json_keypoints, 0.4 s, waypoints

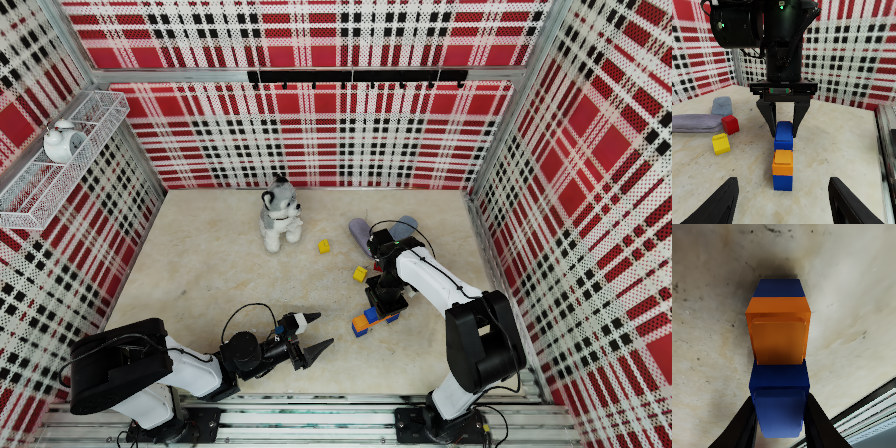R 247 -177 81, -9 16 -98, -91 -42 1, 31. L 174 -35 140, 46 -89 -5, -89 -46 0, 66. Camera -119 -73 887, 63 1 -78, 0 -100 -1
{"right": {"points": [257.5, -196.0, 199.1, 270.2, -166.2, 80.8, 224.2, -187.6, 81.3]}, "left": {"points": [119.5, 72.0, 146.2, 135.6, -54.4, 140.3, 212.6, -15.0, 140.6]}}

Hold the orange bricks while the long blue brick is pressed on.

{"right": {"points": [257.7, -196.3, 199.7, 256.6, -173.1, 81.6, 238.5, -181.5, 81.8]}, "left": {"points": [118.7, 73.8, 136.4, 134.4, -51.7, 120.0, 211.3, -12.3, 120.2]}}
